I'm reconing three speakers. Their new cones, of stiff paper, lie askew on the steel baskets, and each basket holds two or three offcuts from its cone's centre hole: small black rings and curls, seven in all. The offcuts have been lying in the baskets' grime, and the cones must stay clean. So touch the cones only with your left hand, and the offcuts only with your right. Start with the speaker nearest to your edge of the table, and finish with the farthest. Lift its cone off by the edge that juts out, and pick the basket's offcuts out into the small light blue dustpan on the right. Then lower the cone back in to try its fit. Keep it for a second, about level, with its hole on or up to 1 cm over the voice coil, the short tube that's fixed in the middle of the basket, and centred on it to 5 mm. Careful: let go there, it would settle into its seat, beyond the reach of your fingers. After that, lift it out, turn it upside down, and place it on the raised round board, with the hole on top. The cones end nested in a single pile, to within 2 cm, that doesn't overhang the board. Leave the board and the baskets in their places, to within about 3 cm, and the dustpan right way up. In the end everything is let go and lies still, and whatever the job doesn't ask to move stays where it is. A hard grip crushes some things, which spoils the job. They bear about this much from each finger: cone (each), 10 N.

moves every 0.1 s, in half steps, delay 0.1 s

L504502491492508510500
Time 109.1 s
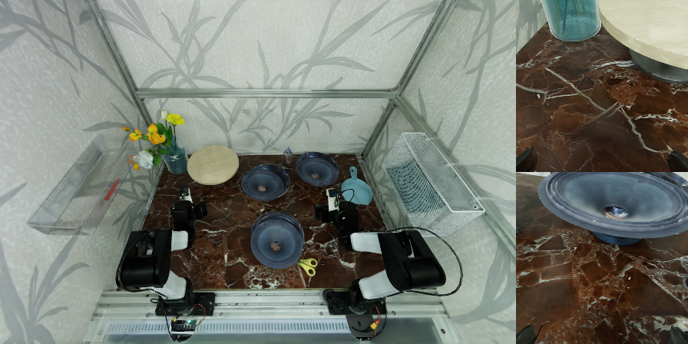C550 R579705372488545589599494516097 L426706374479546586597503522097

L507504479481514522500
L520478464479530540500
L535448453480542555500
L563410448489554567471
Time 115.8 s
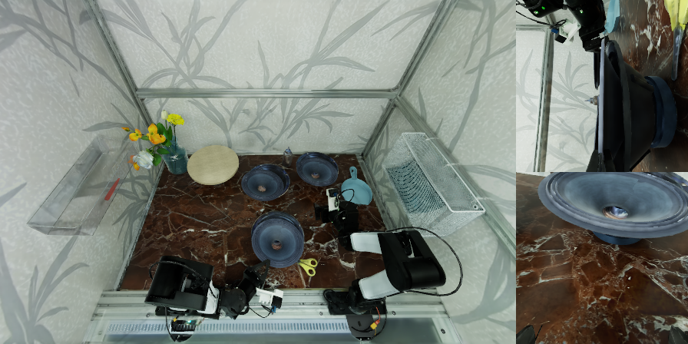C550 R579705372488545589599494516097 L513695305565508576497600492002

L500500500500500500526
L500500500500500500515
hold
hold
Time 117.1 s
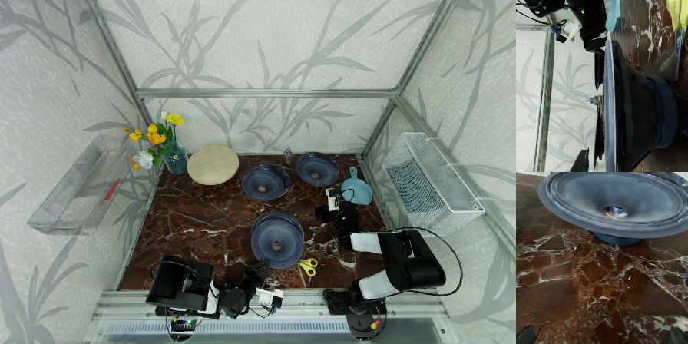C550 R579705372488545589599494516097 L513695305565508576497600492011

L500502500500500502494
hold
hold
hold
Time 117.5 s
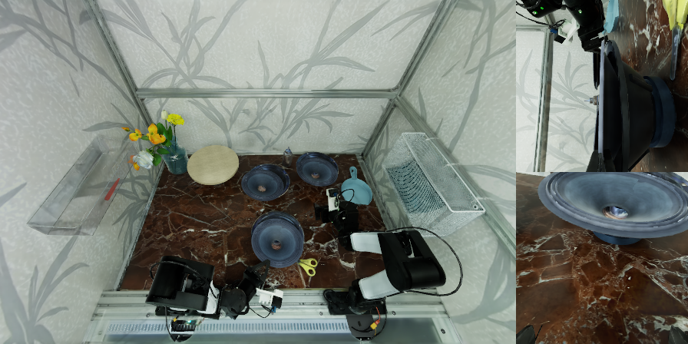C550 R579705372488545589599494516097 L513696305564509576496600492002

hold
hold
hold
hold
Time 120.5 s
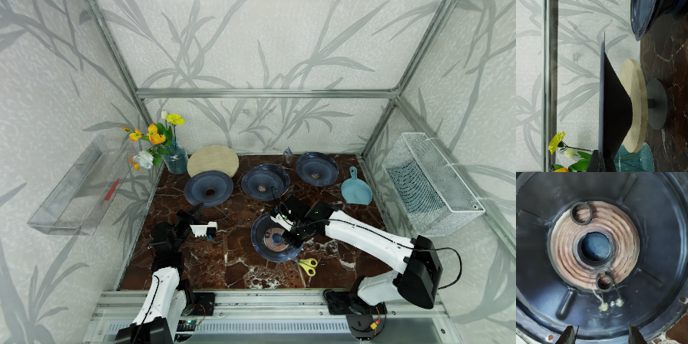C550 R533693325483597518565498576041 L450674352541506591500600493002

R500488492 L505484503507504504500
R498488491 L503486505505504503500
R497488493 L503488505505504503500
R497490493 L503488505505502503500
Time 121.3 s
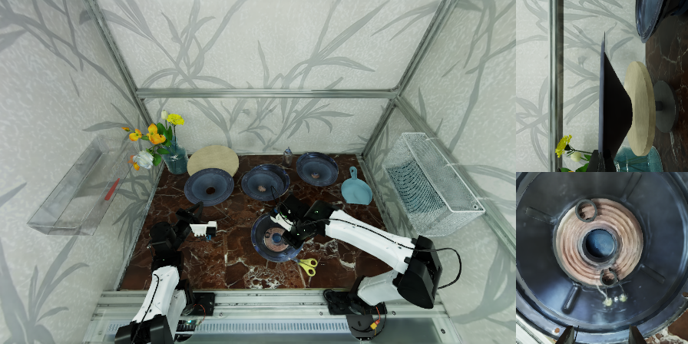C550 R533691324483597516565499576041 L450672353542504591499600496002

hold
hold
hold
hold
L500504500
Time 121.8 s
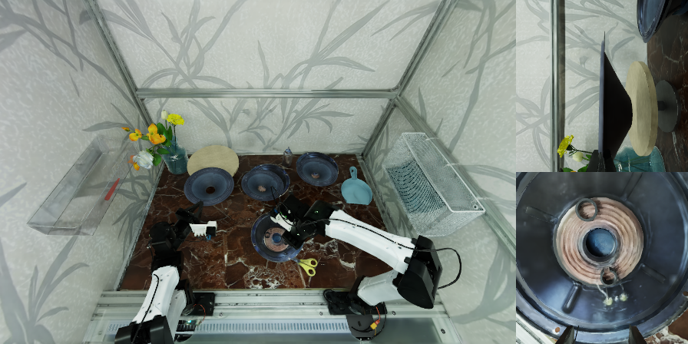C550 R533691324483597516565499576041 L450672353542504591499600497002

L500506500
L500504500
R490504508505486505500 L498504500
R480510514508474512500 L500504500
R481532520510466512500
R489558522510462510500
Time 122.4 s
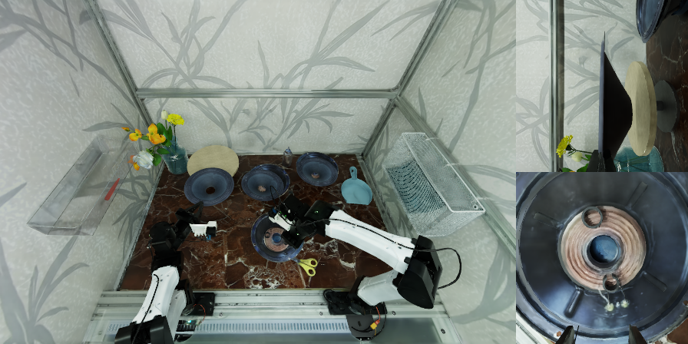C550 R530692325477596517559499581041 L450672353542504591499600496002

R502574519507472506500
R506576518504480501500
R506560510500488498500
R510546502499494496500
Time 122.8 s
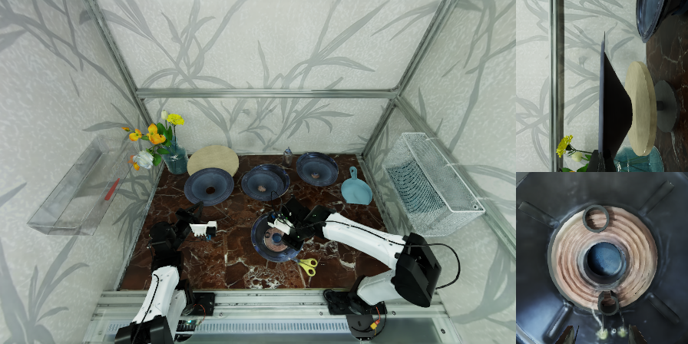C550 R531702327476596515550499586041 L450672353542504591499600496002

R511528498
R511520498
R511516498
R511516498
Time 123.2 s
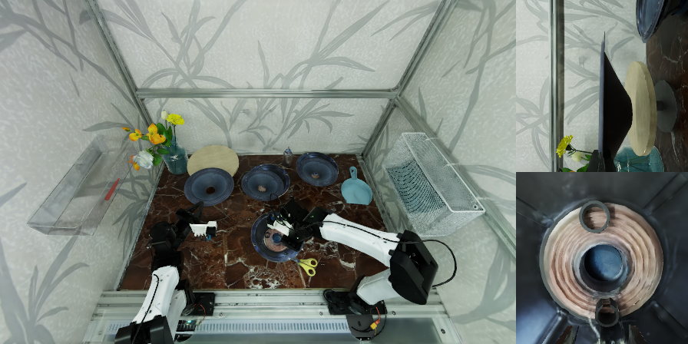C550 R531704327476596515550499587041 L450672353542504591499600496002

R511516498
R513518497
R511514498
R506508499
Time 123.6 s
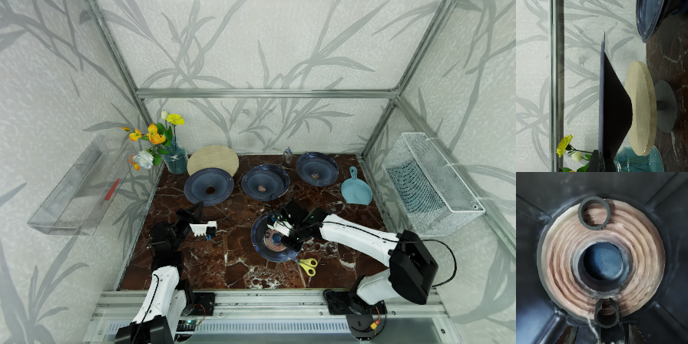C550 R532706326477596514549499587041 L450672353542504591499600496002

hold
hold
hold
hold
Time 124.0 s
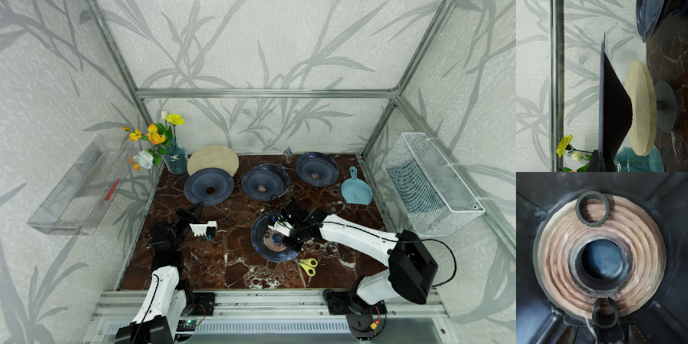C550 R532706327477596515549499587041 L450672353542504591499600496002

R499502504
R496502507502500502500
R493508513
R491510514503502505500
R489518512
R490524508
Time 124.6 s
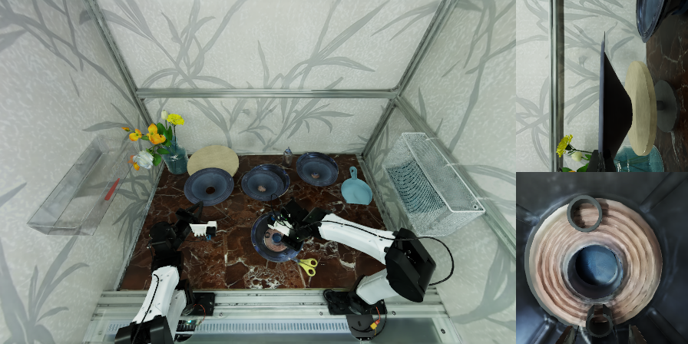C550 R532708328476596515549498587041 L450672353542504591499600496002

R493522503500500502500
R499520496498500500500
R499510496
R498502498
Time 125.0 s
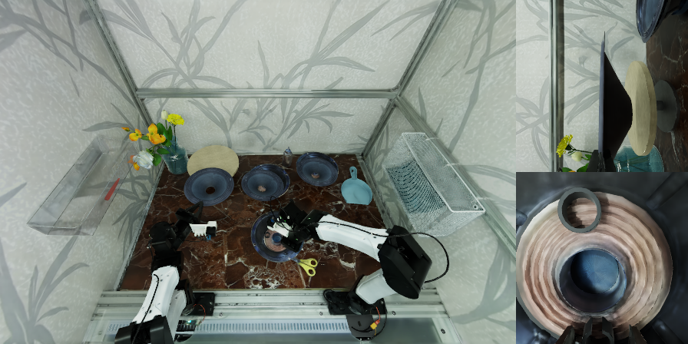C550 R532712328477596515549499587041 L450672353542504591499600496002

R496500499500500500495
R496498499500500500495
R496498499500500500492
R496498499500500502492
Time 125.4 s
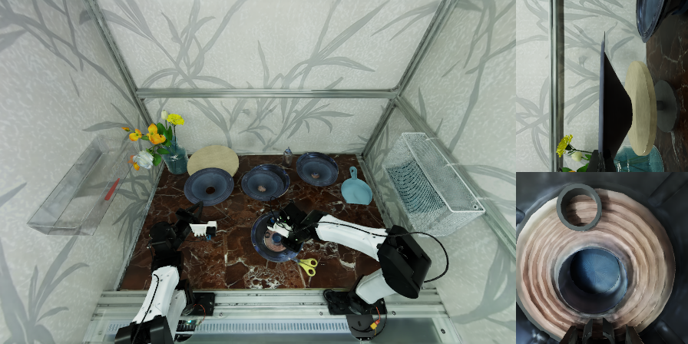C550 R532712328477596514549499587032 L450672353542504591499600496002

R498498502500500502492
R498498502500500502492
R496498499500500500492
R498498500500500500492
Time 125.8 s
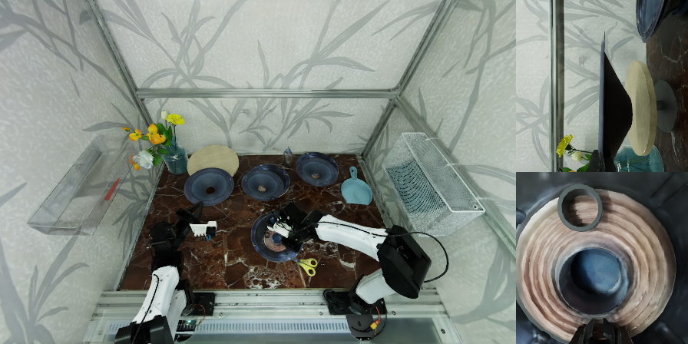C550 R532712328477596514549499587022 L450672353542504591499600496002

R498498502500500500492
R500498502500502500492
R500498502500500500495
R500498502500500500495
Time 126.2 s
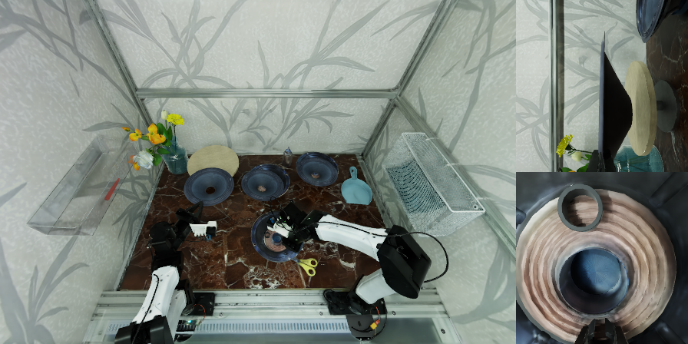C550 R532712328477596514549499587019 L450672353542504591499600496002

R500498502500500500506
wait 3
R505494495497500497500
R511490488495500495500
R516474483493500494500
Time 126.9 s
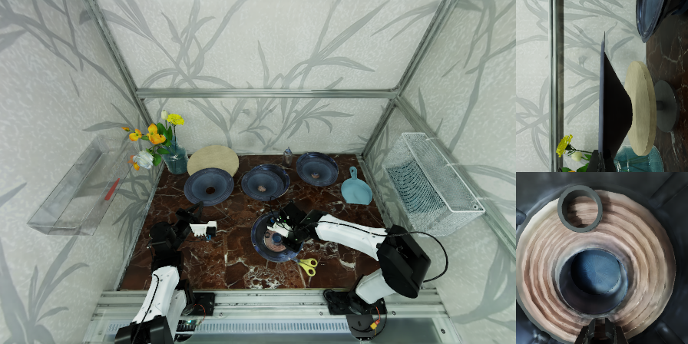C550 R532711328478597514549499587019 L450672353542504591499600496002

R519462480492500492500
R529434482493504494500
R535410483495510495500
R561406503497528493500
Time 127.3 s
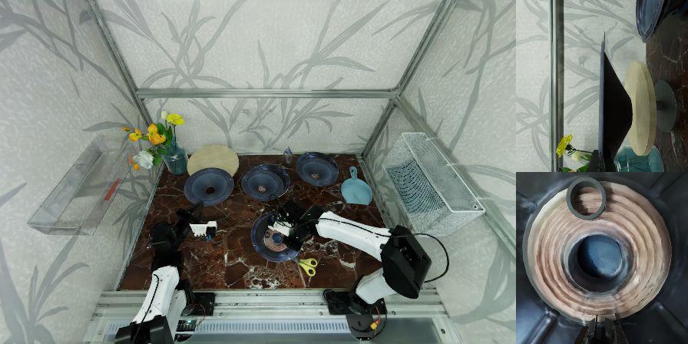C550 R533704327481598511550500587019 L450672353542504591499600496002

R583414523498544491500
R617446553495568485500
R638472572494584480500
R649492593499592479500
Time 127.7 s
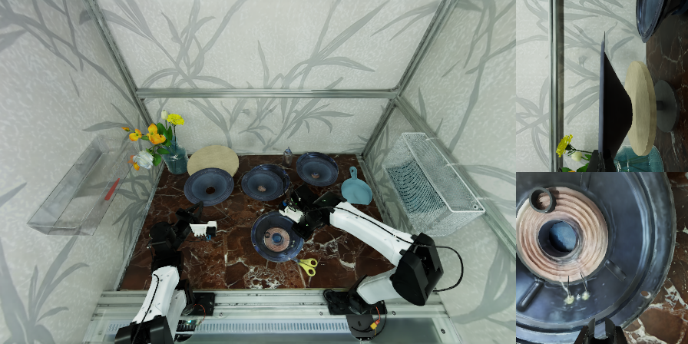C550 R547692336486598515573500568019 L450672353542504591499600496002

R649506603503594478500
R650518607508592475500
R650520607512590474500
R649522611516586473500
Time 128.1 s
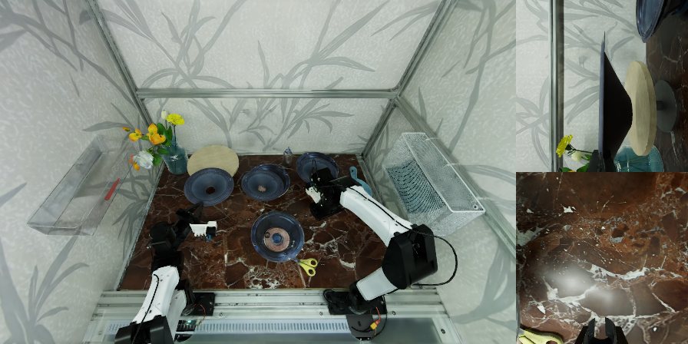C550 R570695353504599517596492526019 L450672353542504591499600496002

R651522614521584472500
R649524613523580470500
R649526611525578469500
R644524608528574467500
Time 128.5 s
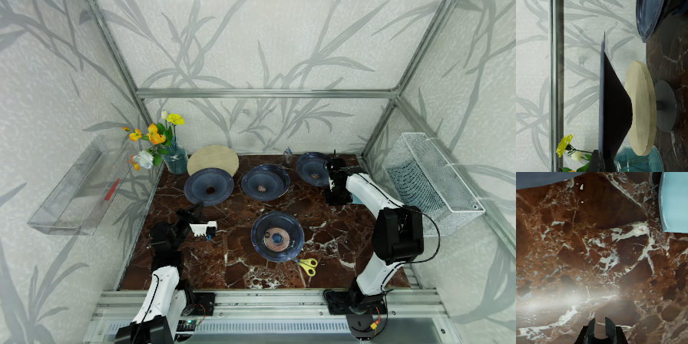C550 R593701370522596517597480485019 L450672353542504591499600496002

R640524605528570467500
R632520599527562469500
R625520593527554471500
R612522576524540477500
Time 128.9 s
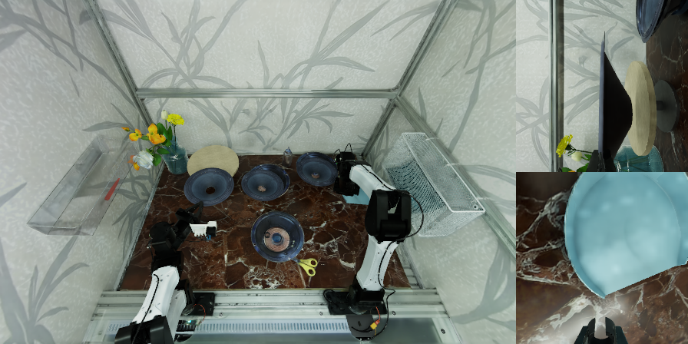C550 R612707386539591517584473454019 L450672353542504591499600496002

R603524564519526480500
R589530542511516486500
R577532530508508490500
R560530515504506491500
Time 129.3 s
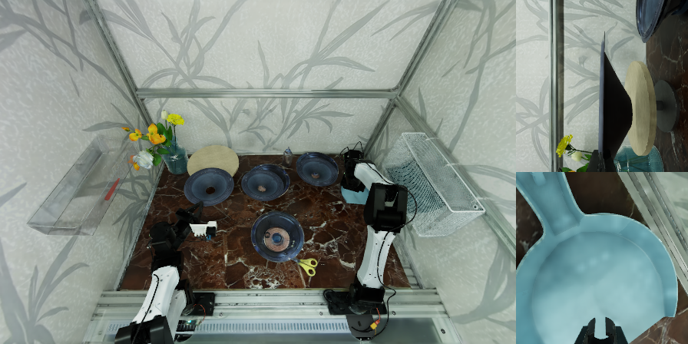C550 R625713394544588518577473443019 L450672353542504591499600496002

R548526507502504492500
R531520501499504494500
R519516496497502493500
R515510495497502493500
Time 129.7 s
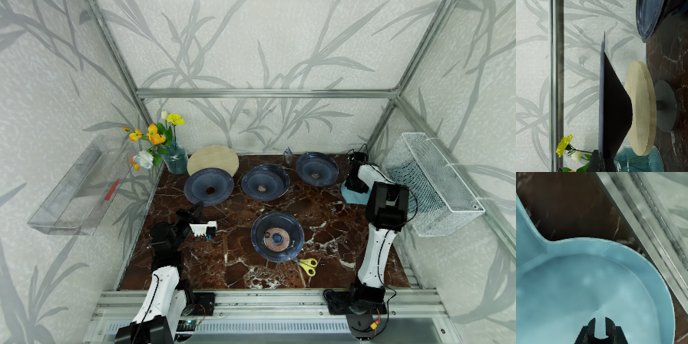C550 R630717394545588517576473441019 L450672353542504591499600496002

R513506497497502493500
R511508496497502493500
R511506496497502493500
R513504497499502494500
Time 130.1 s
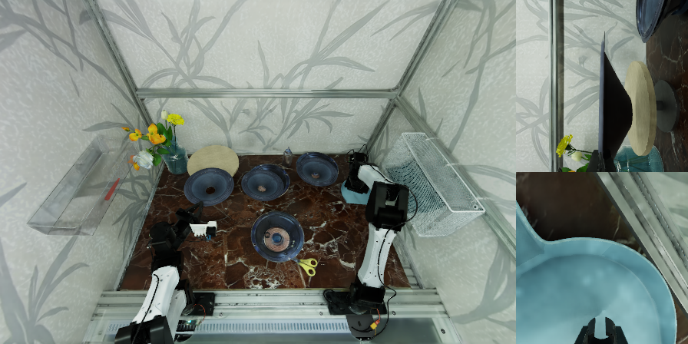C550 R630717394545588517576472441019 L450672353542504591499600496002

R513504497499502494500
R511502496499502494500
R510504494497502493500
R508504494
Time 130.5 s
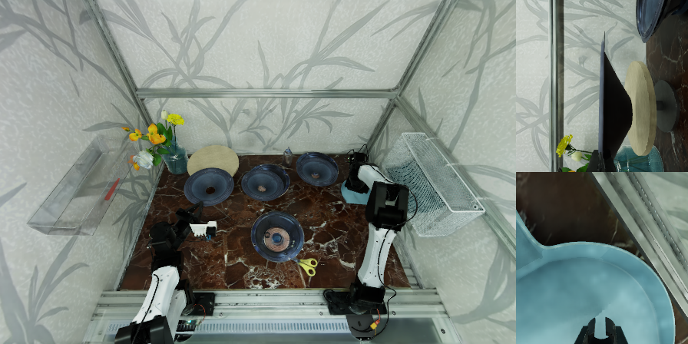C550 R631717395547586517575471441019 L450672353542504591499600496002

R504506493
R501506494
R499504496
hold
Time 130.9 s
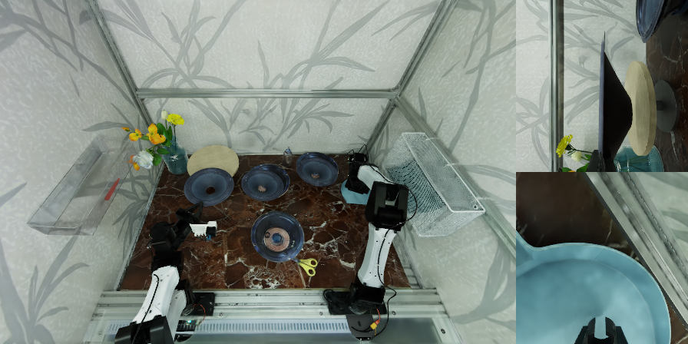C550 R631717394548586516574470441019 L450672353542504591499600496002

hold
hold
R498502500500500502514
R500502500500500502511
R500502500500500502506
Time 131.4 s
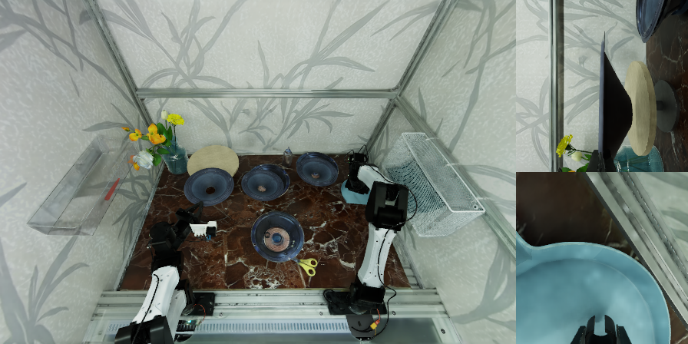C550 R631717394548586516574469441031 L450672353542504591499600496002

R498500500
hold
hold
R495494493498500502500
R491492486496504501500
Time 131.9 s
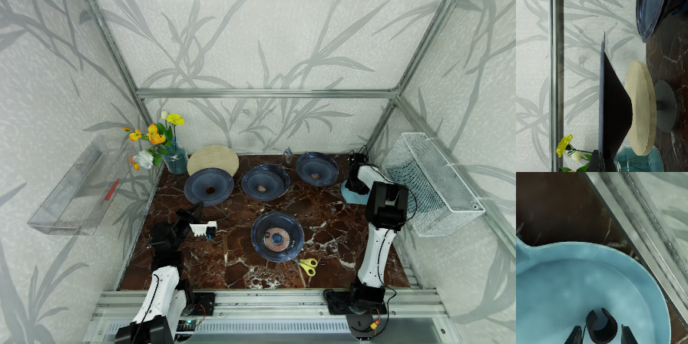C550 R632718394548586516574469441030 L450672353542504591499600496002

R471478481495502503500
R455464482497502505500
R422444474494488509500
R390424469493474513500
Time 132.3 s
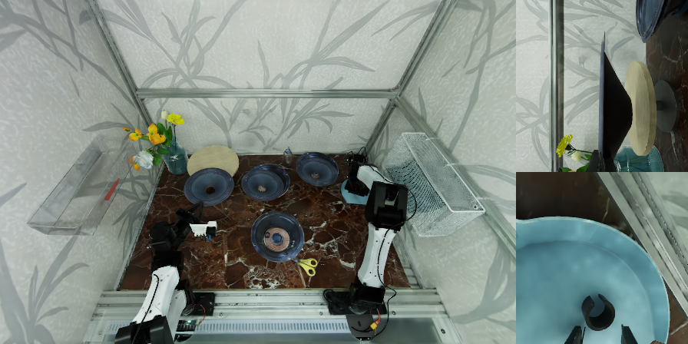C550 R626718389546588510576467445030 L450672353542504591499600496002

R362408449491458521500
R350406430488446526500
R346416410483438531505
R343428403480434533505
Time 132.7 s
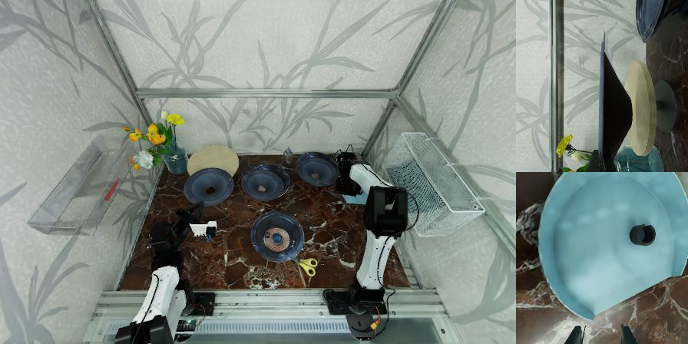C550 R607707381535593514589472464032 L450672353542504591499600496002

R337440402480430533508
R335444402483426531505
R331450403487422532500
R333450405491422531500
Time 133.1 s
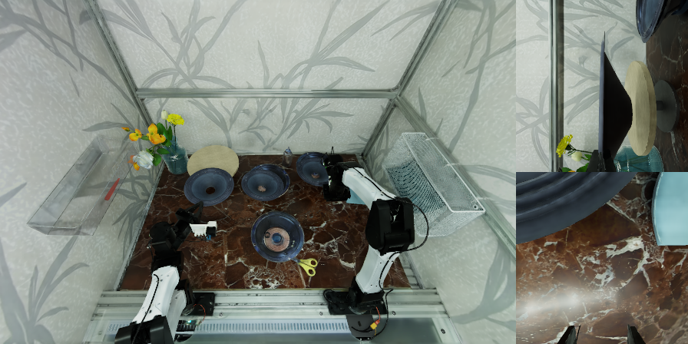C550 R582699368517597515598483501039 L450672353542504591499600496002

R331454413499418531500
R327456420503418531500
R327462422508414530500
R324464424511414531500
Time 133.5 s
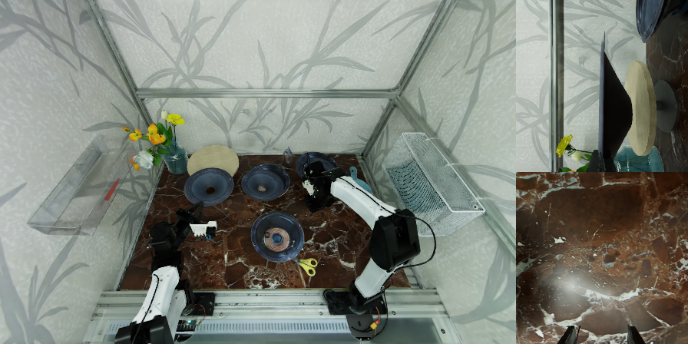C550 R556695355499599516590494542039 L450672353542504591499600496002

R325470422515412532500
R325470422520412531500
R337480431522422530500
R348488437522430530500
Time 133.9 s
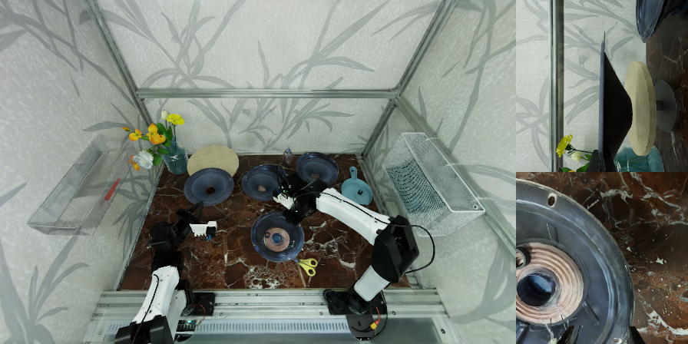C550 R529694342481597517563499578039 L450672353542504591499600496002

R384508460519452525500
R409526478514468521500
R443542491507484514500
R462554498502492511500
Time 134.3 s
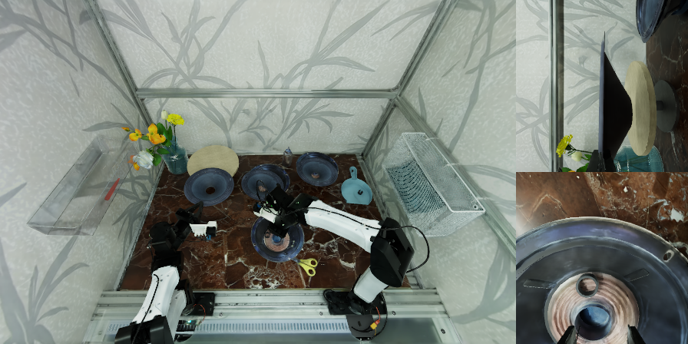C550 R516699337472594518547497588039 L450672353542504591499600496002

R477544491499494506500
R484528488497494505500
R484508490499494506500
R482498490500494508500
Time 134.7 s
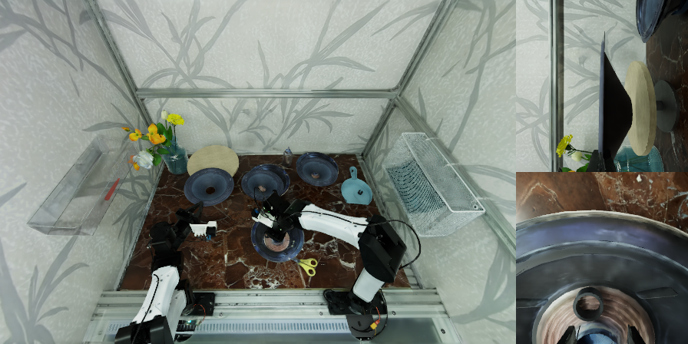C550 R516707336473595517546497589039 L450672353542504591499600496002

R484496490498496508500
R484496488499496506500
R484494488499496506500
R484494490499496506500
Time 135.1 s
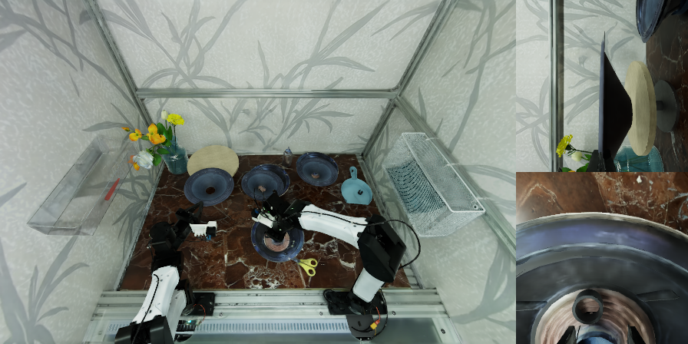C550 R516707336473595517546497589039 L450672353542504591499600496002

R488494491499496506500
R491496494499498506500
R495496497
R498496498
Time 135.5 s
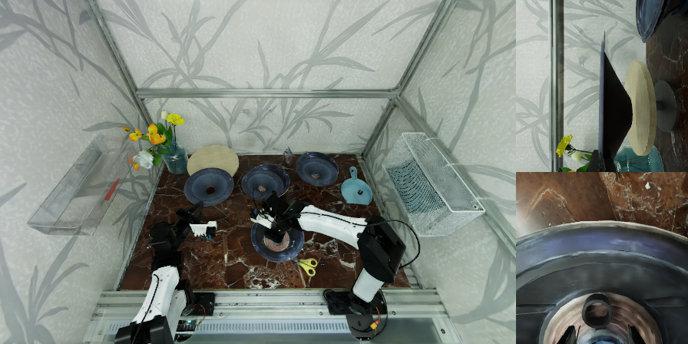C550 R514707335471594515545499590039 L450672353542504591499600496002

R498494500
R500496500
R500496500
R500496500
R502496500
R502496502
R500494502
R500494502
R500494502
R500496502
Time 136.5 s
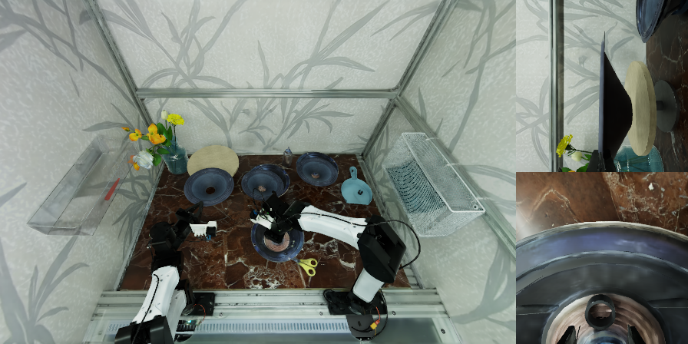C550 R514706335470594515544500590039 L450672353542504591499600496002

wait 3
R497500503
R493500505503502503500
R488506506
R486512507
R487524505
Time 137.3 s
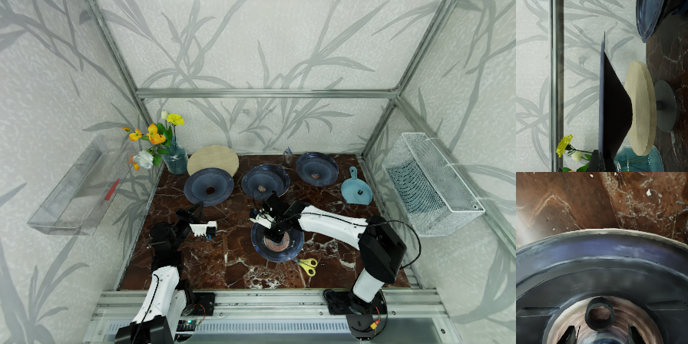C550 R513706336468593517544499590039 L450672353542504591499600496002

R488534506
R498542500497500495500
R505546495494500492500
R508540494494500490500
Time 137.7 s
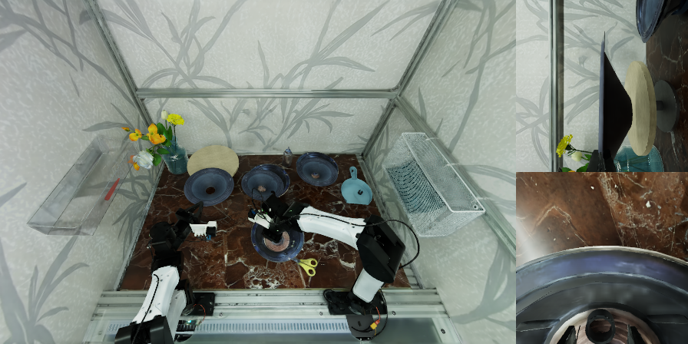C550 R512707336467593517544499590039 L450672353542504591499600496002

R505534495495500493500
R503528497497500493495
R503528497497500495495
R505528497497500493492
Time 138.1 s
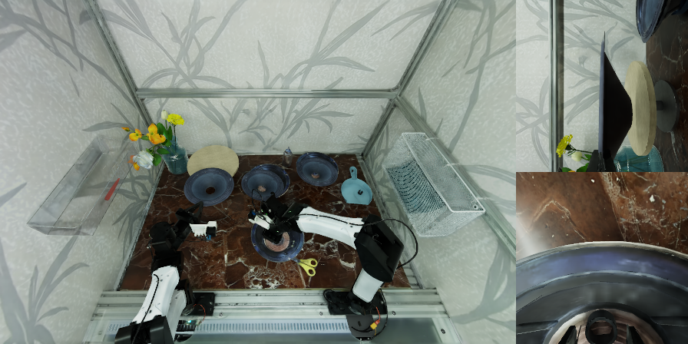C550 R512708336468593517544499590034 L450672353542504591499600496002

R505528497495502493492
R504522499497502495492
R502514498499502496492
R502504500500502498492
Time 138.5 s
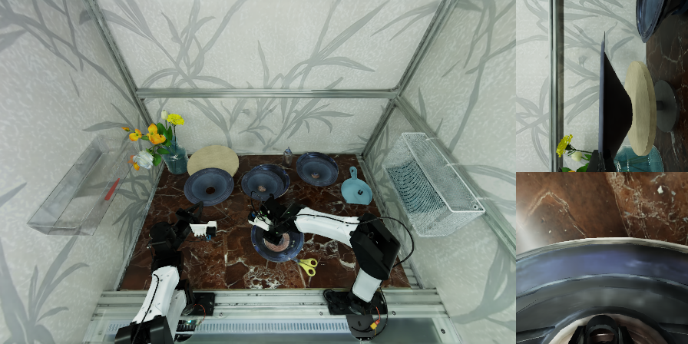C550 R512712335470594515544500590023 L450672353542504591499600496002

R500500502500502500492
R500500502500500500492
R502500502500500500495
R502500502500500500495
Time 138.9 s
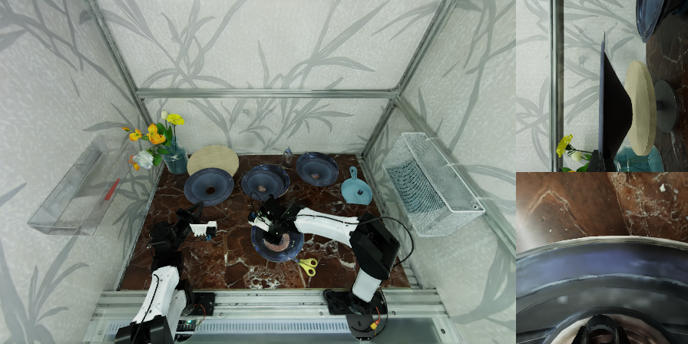C550 R512712335470594515544500590022 L450672353542504591499600496002

R502500502500500500506
hold
hold
hold
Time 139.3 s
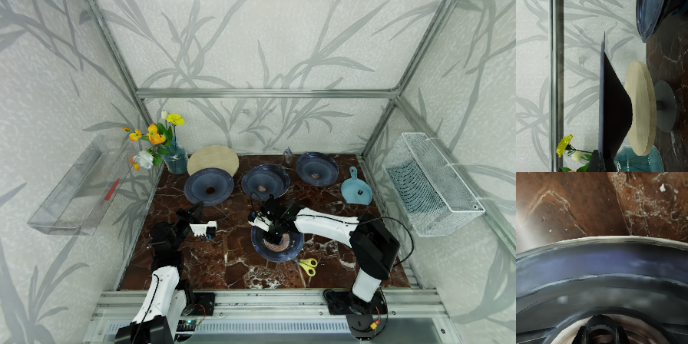C550 R512712335470594515544500590022 L450672353542504591499600496002

R505496497498500498500
R510494492495500495500
R515476487494500492500
R520460482492498490500
R528432484494502492500
R534406485495506497500
R559394501497522497500
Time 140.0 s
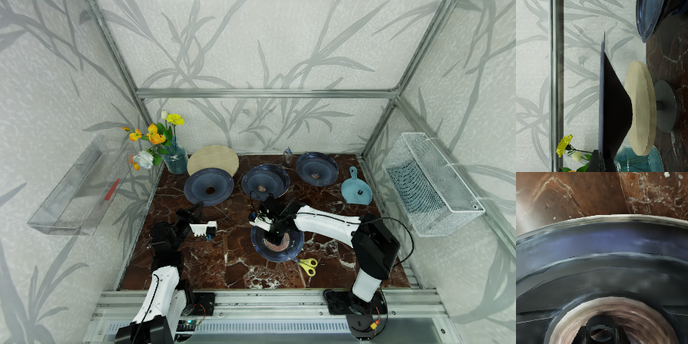C550 R514707333474596511544501590022 L450672353542504591499600496002

R584390517498536498500
R618418543497556495500
R641444556494570492500
R655470567494580490500
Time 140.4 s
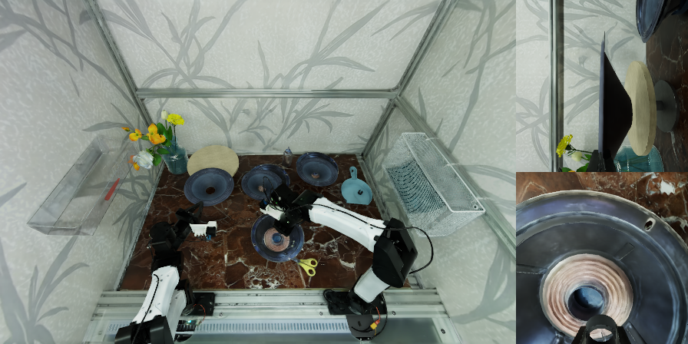C550 R529695340479596516564502577022 L450672353542504591499600496002

R656480574496586489500
R652484579504586493500
R649486587510588494500
R650494591514586493500
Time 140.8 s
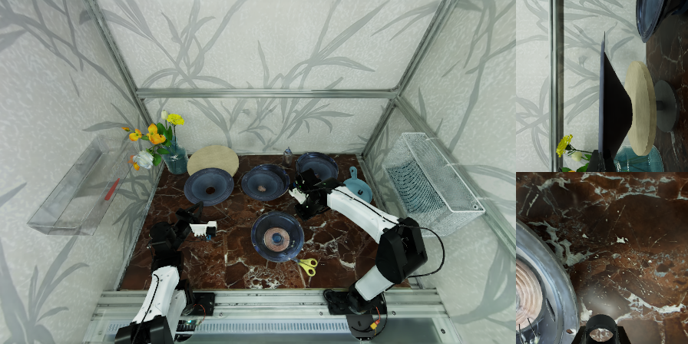C550 R555696354492598520592499540022 L450672353542504591499600496002

R649502595516586491500
R648510599517584489500
R649512603521584488500
R646512606525580487500
